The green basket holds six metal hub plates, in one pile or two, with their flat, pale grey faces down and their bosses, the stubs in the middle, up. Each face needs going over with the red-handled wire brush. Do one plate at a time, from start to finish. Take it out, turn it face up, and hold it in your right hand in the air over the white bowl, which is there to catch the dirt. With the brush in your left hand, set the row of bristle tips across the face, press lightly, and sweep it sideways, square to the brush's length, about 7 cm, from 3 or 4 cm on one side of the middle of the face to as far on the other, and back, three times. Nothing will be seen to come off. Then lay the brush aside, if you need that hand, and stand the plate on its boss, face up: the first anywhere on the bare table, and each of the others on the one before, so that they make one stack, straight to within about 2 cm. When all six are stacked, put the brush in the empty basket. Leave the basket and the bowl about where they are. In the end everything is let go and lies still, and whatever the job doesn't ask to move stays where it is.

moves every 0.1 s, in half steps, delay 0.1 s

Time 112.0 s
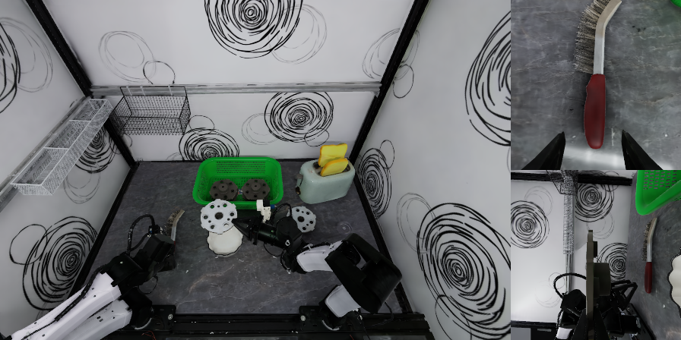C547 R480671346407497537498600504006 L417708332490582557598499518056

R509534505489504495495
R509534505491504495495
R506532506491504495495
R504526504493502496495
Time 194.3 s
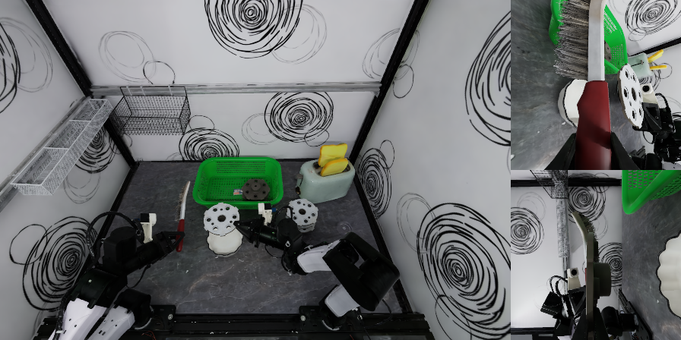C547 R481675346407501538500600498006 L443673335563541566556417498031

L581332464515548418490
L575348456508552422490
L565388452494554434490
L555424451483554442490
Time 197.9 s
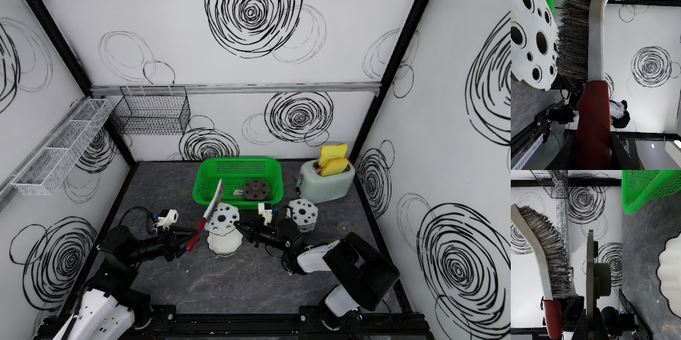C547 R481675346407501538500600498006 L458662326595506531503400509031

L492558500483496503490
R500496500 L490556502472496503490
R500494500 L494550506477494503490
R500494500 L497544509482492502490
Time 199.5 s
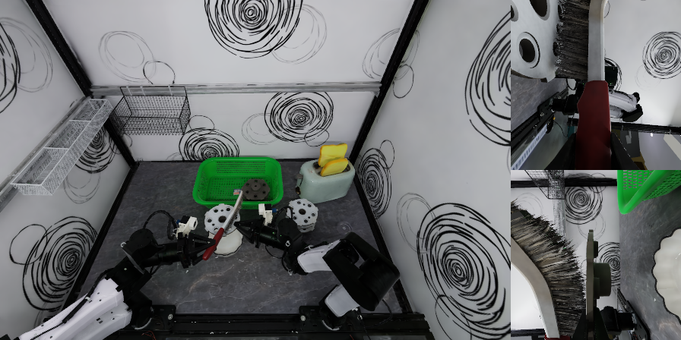C547 R482676346407502538501600497006 L468665322598506521504401509031

R500494503 L423546520476482505490
R500498503 L437546520479482505490
L451544519480484503490
L483542509483490503490
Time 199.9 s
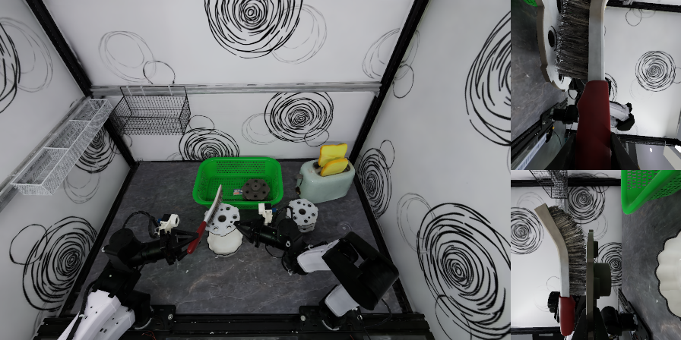C547 R482675346407501538500600498006 L456664327594506534503401511031

L507540504486496503490
L539538493489504503490
L561538486490510504490
L573540479489516506490
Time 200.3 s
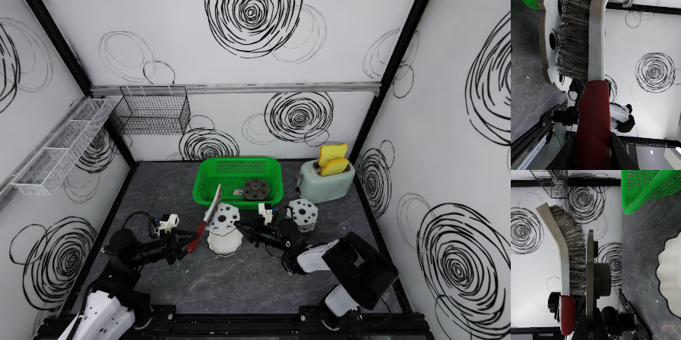C547 R482675346407501538500600498006 L461664325596506529503401510031

L575542480489516506490
L546540492489508506490
R500496500 L532542492485506507490
R500494500 L522544488480506509490
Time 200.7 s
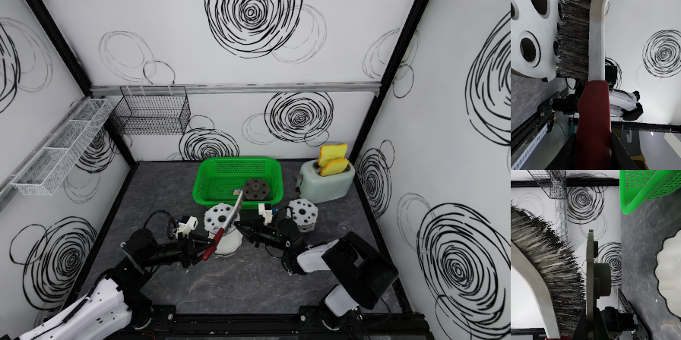C547 R482676346408501538500600497006 L471665321598506519505400508031

R500494500 L507548487478504512490
R497494497 L490552485473504513490
R496494493 L462552491472500512490
R497494497 L439550497472496509490
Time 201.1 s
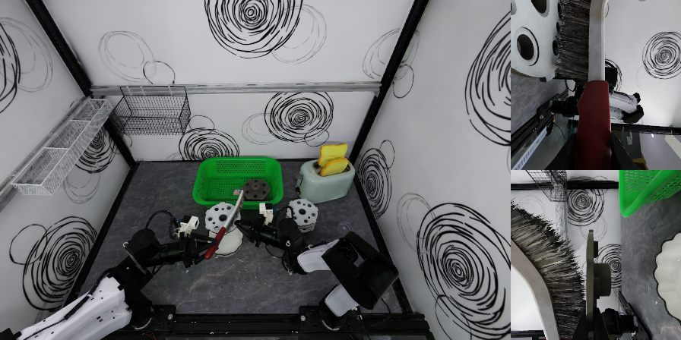C547 R482676347408501538500600497006 L471665322598506520505400508031

R500494503 L424546513475486506490
R502496504 L421544519476480505490
R502498504 L437544517480482503490
L454544517480484503490
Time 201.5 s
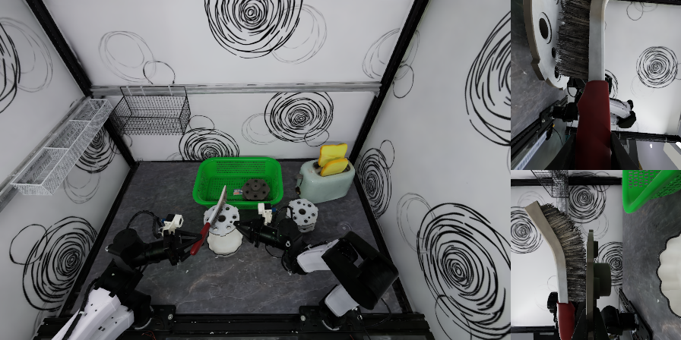C547 R481675346407500537499600498006 L458664327594506533503401510031

L486544509483492503490
L507542504486496503490
L537540494487504505490
L559540487487510505490
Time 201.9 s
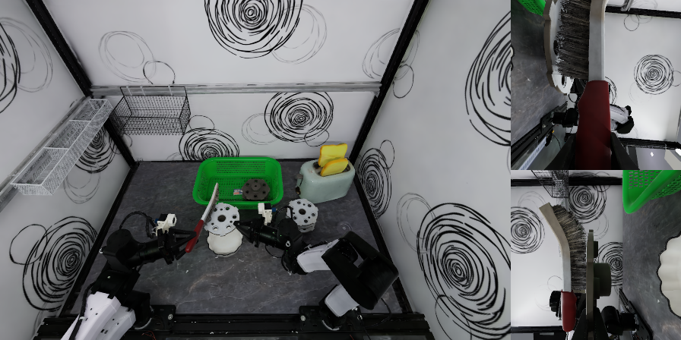C547 R481675346407500537500600498006 L458664327594506533503401510031

L573540479487518505490
L576542478487518507490
L548538490489508506490
R500496500 L534540491485506507490
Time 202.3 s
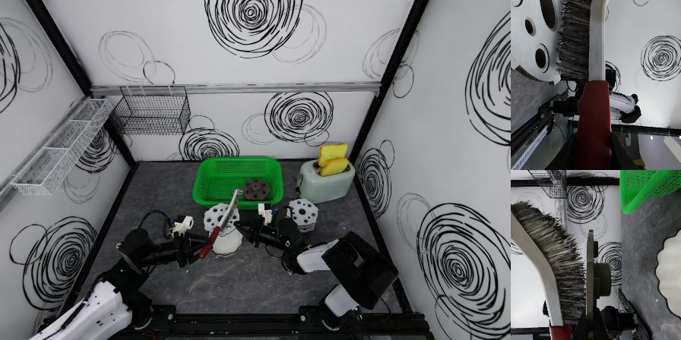C547 R481676346407502538501600497006 L470666322598507519505400508031

R500494500 L524544487480508509490
R500494500 L505548489478504512490
R500494497 L490552485475506512490
R497494494 L462550488473500511490
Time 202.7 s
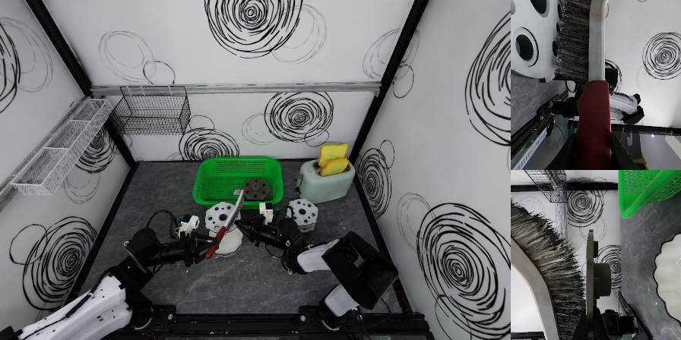C547 R482676347408502539501600497006 L472666322598506520505400508031

R498494496 L439548494472496509490
R499494499 L424548510473486508490
R500496500 L421548519475480506490
L438544518480482503490
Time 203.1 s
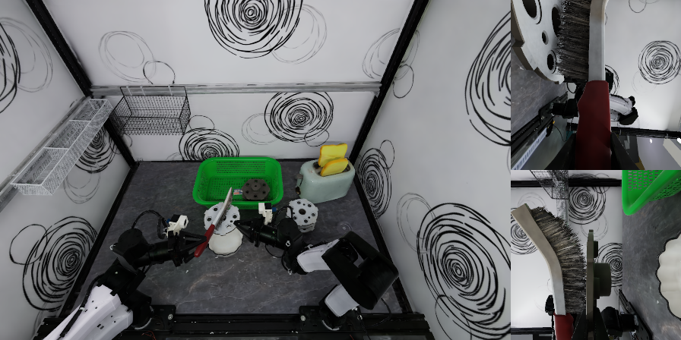C547 R482675347407500538500600499006 L461664325596506529503401510031

L454544517483486503490
L482538507489494503490
L500532500492498503490
L510504496494502503490
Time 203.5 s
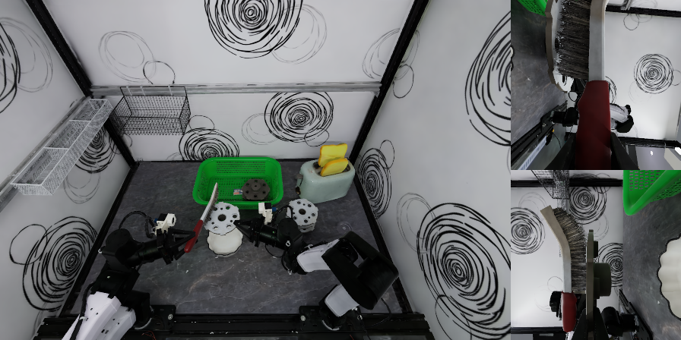C547 R482675347407500538499600499006 L456664327594505534502401510031

L511478494497504503490
L511446494503504500490
R500504500 L513420495510504498490
R500506500 L507442498510502498490
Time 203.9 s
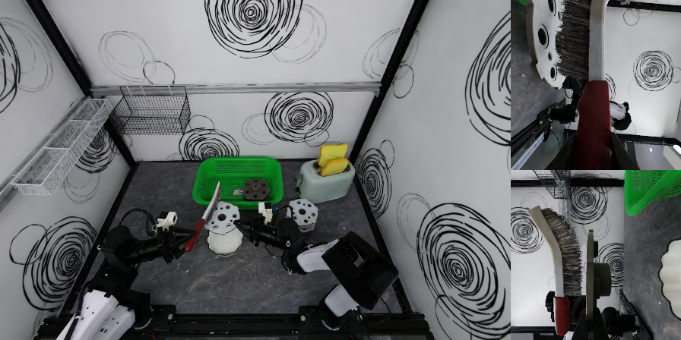C547 R482674347407499538499600499006 L458656326595505530502400507031

R500508500 L503474503
R500506500 L499506507
R500506500 L499514507496496502490
R500506500 L499512504
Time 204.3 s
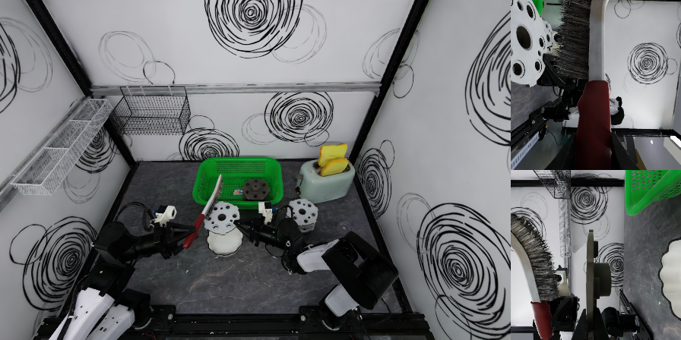C547 R482674347407499538499600499006 L459652325596503529502400505031

R500506500 L499510504
R500506500 L499510504
R500506500 L497508503
R500506500 L499508501
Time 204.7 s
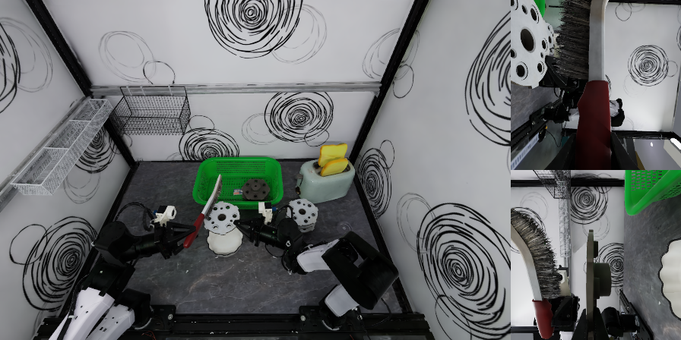C547 R482674347407499538499600499006 L458652326595503530502400505031

R500506500 L500508500
L500508500
L500506500
hold
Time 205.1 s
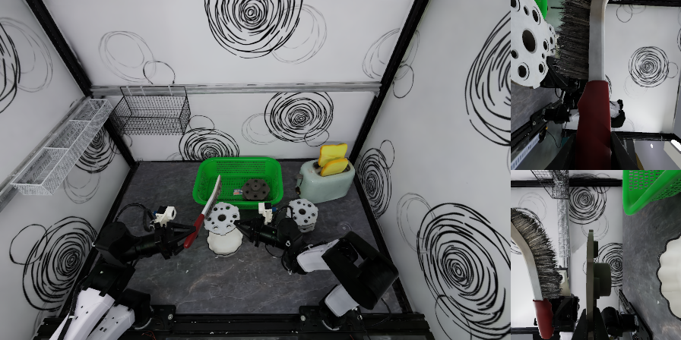C547 R482675347407500538500600498006 L458653326595504531502400506031

hold
hold
L495506487497500503490
L490512476494500506490
L480516472503492511490
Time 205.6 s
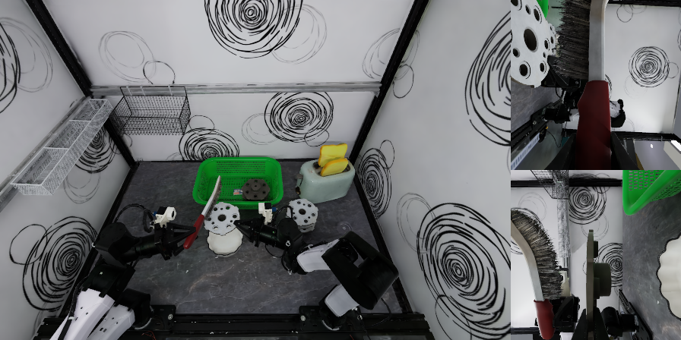C547 R482675347407500538500600498006 L458653324595504531503400506031

L473516477512484517490
L465526508526470531490
L460536539535460542490
R524504501500500497495 L452558553532456556490
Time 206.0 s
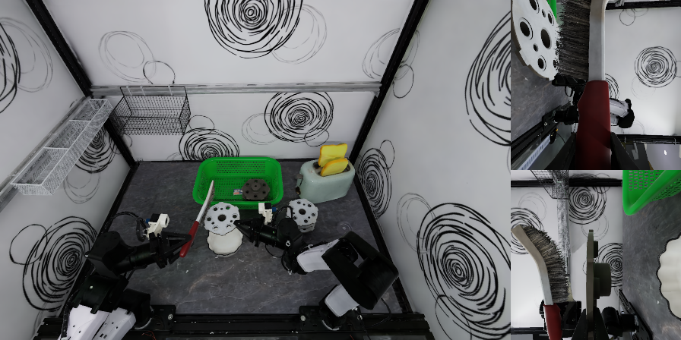C547 R482675347407500538500600498006 L454658323591511541513401498031

R548508505 L442572552528456566490
R578512511500504497495 L432582540517460572490
R598522513500506494495 L424588530509462575490
R605526512498506493495 L418588522502464576490
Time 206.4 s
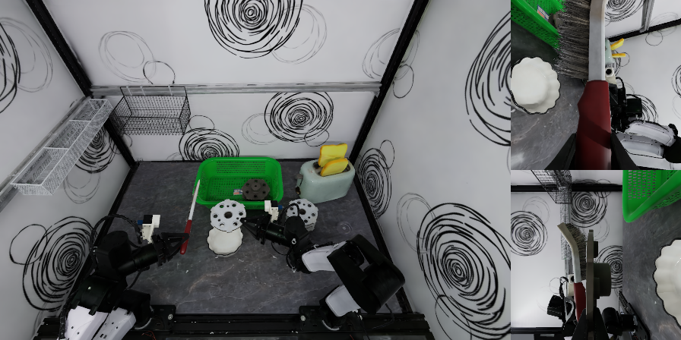C547 R492674350409500542500600499006 L446672330573533560544410497031

R601526508498504493495 L414588517499464576490
R598528505497504494495 L413584513496468576490
R596534503494504492495 L414580512496470576490
R598538502493504493495 L417580515493474577490
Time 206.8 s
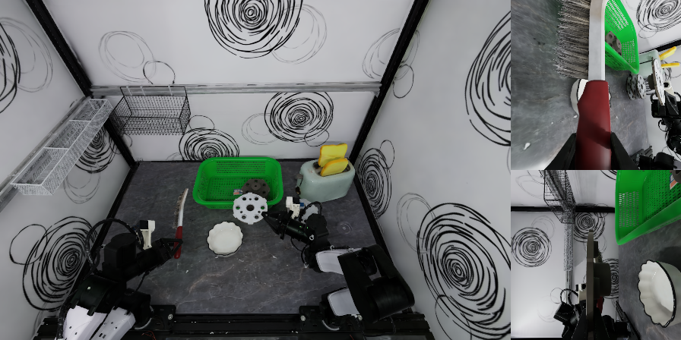C547 R510675356414501551501600500006 L435686332547556568572431507031

R598536505493506493495 L418582516490476579490
R596540503491506495495 L418586519486480581490
R595546502490508493495 L421582519486484581490
R595552505487510496495 L430570524488490579490
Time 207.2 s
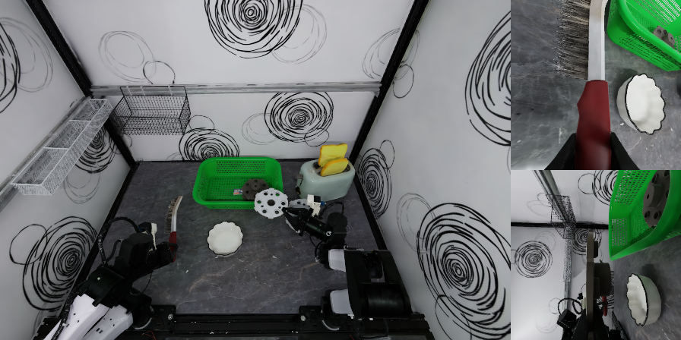C547 R528676360420501560503600502006 L425700334519574565591463516031

R595556508484512496495 L438558530492496575490
R595556511483514498495 L457558536497500555490
R596550512486518497495 L471562539501500537490
R584548511484518502495 L481558532505500521490
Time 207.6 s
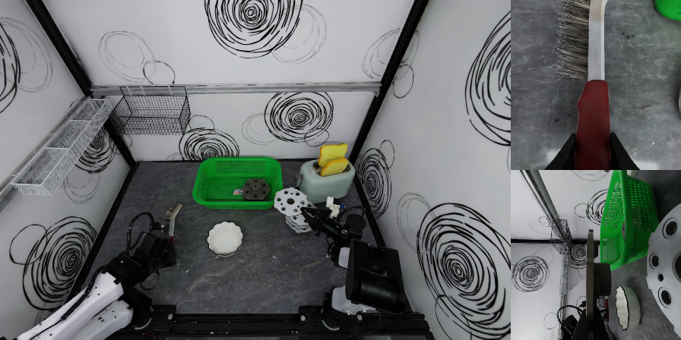C547 R546680364428504570507600501006 L419713336496582557598494516031

R571552504482518505495 L484550526505496513490
R537548496480508506495 L485532519504494507490
R511536491483500506495 L485522510503494506490
R497532489485494507495 L486508509504494504490
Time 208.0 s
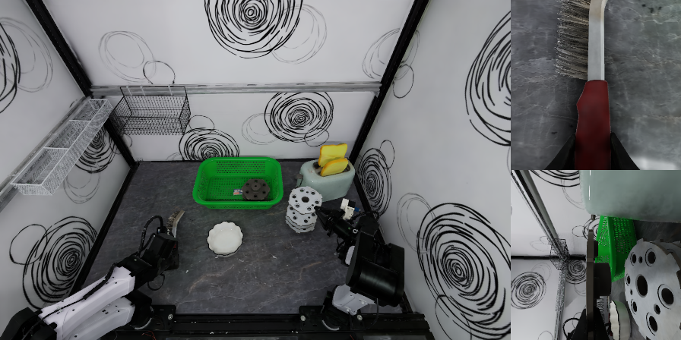C547 R555683365436506577508600498006 L418721337492583555599499516031

R494530489485494507495 L487506505503494506490
R494528489486494509495 L487502502500494506518
R496528490486494509495 L487502502500494506518
R497526492486496509495 L486500500500494506516
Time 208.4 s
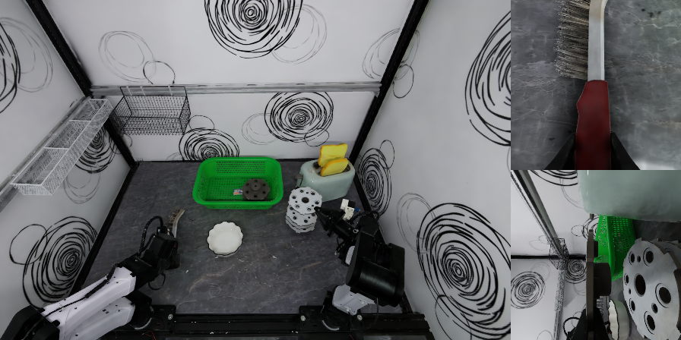C547 R555684365435507576508600497006 L418721338492582557599498516047

R497522492487498507495 L486504497497496506500
R497514494493498504495 L487506493497496506500
R497510494494498503495 L490506493496498504500
R498506496 L490492485492498506500
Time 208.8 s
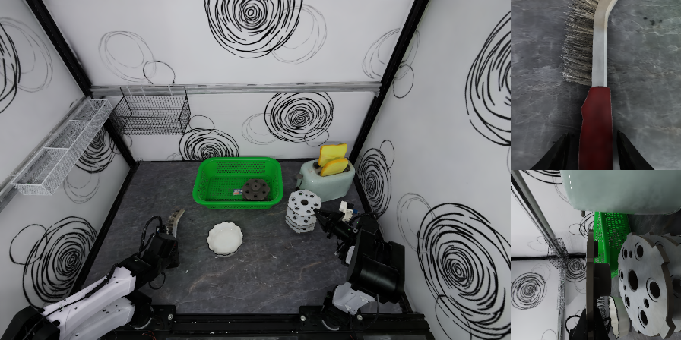C547 R555686365434508575505600493006 L417721339490581558598499518047

R498504496 L488478475485500507500
L507438496490506504500
L529400522496510502500
L565390554499520499517
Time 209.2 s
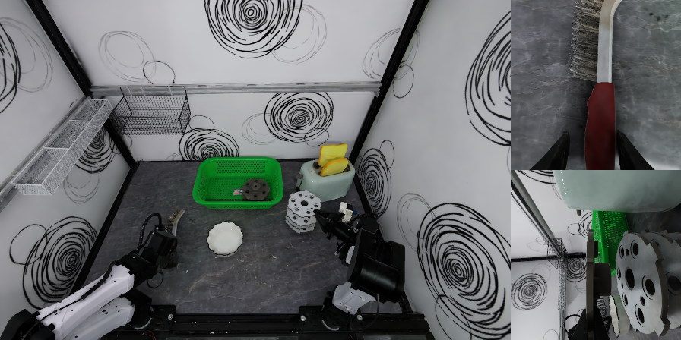C547 R555687364434509574504600492006 L417713339488582556598502518047

L588400570497528500517
L602428576490534502509
L608438575487536502500
L615444577486538500500
